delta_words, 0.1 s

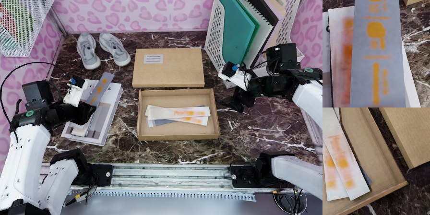R 196 551 365, -59 71 37, 41 -13 90, 89. L -290 596 342, 26 74 62, 93 -1 -37, 44. Camera 713, -4 87 49, 100 4 0

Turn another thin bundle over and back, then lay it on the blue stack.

R right 0 open 1 L left 26 down 19 tipaway 2 ccw 9 close 19
